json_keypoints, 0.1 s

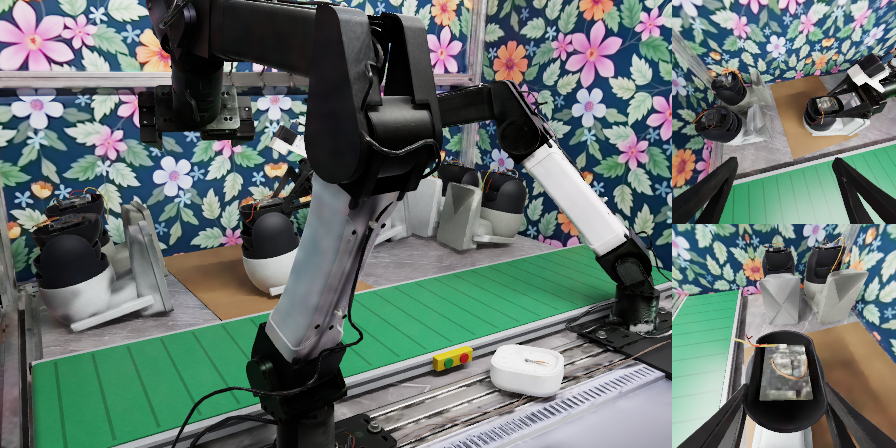R 454 101 174, 13 83 -54, 98 -19 -4, 73. L 335 294 313, 78 -22 -58, -27 -96 0, 96. Camera -436 544 411, 81 -51 -27, -53 -85 1
{"right": {"points": [438.0, 1.4, 238.8, 408.4, 109.6, 175.7, 499.9, 92.1, 171.6]}, "left": {"points": [240.6, 321.2, 382.2, 318.9, 238.5, 313.0, 350.6, 350.0, 312.8]}}

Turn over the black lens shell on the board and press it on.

{"right": {"points": [433.7, -2.6, 259.5, 408.3, 107.3, 199.9, 493.9, 91.9, 198.4]}, "left": {"points": [240.7, 321.1, 382.1, 318.8, 238.3, 312.8, 350.6, 349.8, 312.4]}}
